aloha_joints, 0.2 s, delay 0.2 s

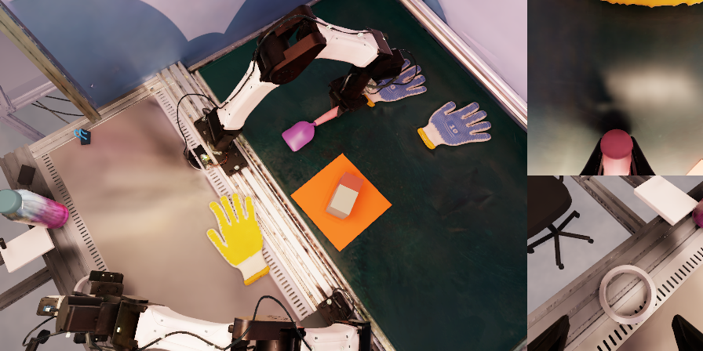R joints 140 134 109 -23 0 -1, -462 102 91, -52 45 -73, 65 76 1, 98. L joints -14 123 91 -68 3 -15, 343 197 19, -19 0 -98, -1 -100 1, 24. Camera -103 -73 898, 16 24 -96, 83 -56 0
[-0.245, 2.148, 1.584, -1.184, 0.060, -0.264, 0.24, 2.451, 2.331, 1.911, -0.402, -0.005, -0.020, 0.99]

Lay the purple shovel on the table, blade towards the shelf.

[-0.244, 2.140, 1.587, -1.217, 0.062, -0.264, 0.00, 2.451, 2.331, 1.911, -0.404, -0.005, -0.013, 1.00]
